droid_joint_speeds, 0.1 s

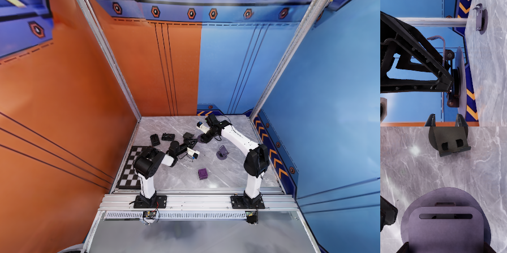R joints 30 111 100 -55 -8 -16, 390 -50 153, 27 34 -90, 75 -66 -2, 58. L joints -29 109 38 69 26 91, 368 15 147, 57 -82 -2, -1 1 -100, 18. Camera -114 55 885, 64 0 -76, 0 -100 0

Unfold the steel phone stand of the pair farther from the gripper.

[0.01, 0.00, -0.02, 0.03, 0.00, 0.01, 0.55, 0.00, 0.00, 0.00, 0.00, 0.00, 0.00, 0.81]
